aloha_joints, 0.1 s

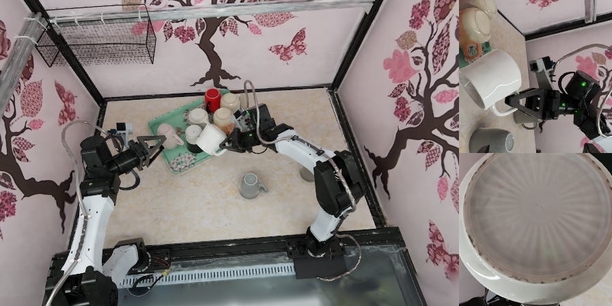R joints 26 100 70 -19 -44 39, 345 -12 171, 13 83 -54, 14 -55 -82, 13. L joints 4 57 46 -11 56 -55, 296 186 290, 58 -78 -22, -10 -34 94, 58. Camera -130 -11 956, 49 -2 -87, -7 -100 -2
[0.072, 1.002, 0.798, -0.189, 0.986, -0.959, 0.62, 0.454, 1.742, 1.229, -0.332, -0.773, 0.674, 0.14]

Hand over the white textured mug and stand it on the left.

[0.022, 0.967, 0.647, 0.196, 0.988, -1.305, 0.53, 0.459, 1.673, 1.150, -0.079, -0.887, 0.902, 0.00]
